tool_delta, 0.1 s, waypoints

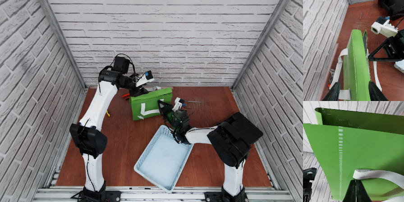R 49 696 553, -53 -3 84, 11 99 10, 0. L -30 591 565, 65 66 37, 23 30 -93, 43. Camera 886, 0 78 63, 100 -1 0

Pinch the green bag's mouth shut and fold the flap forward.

R504495500502502500500 L500500500500500501501
